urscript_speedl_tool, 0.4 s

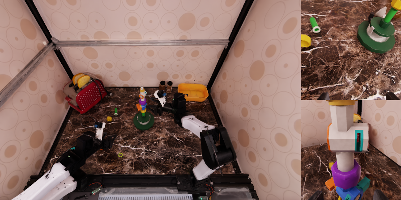R 4 642 515, -90 13 41, 41 1 91, 58. L -230 744 356, 40 52 76, 92 -24 -32, 62. Camera 878, 1 77 64, 100 -1 0

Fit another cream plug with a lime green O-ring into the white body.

speedl(in_tool([0.000, 0.000, 0.000, 0.00, 0.00, 0.00]), a=5) # right
rq_move(86) # right
speedl(in_tool([-0.078, -0.050, -0.050, 0.36, -0.13, -0.24]), a=5) # left
rq_move(75) # left
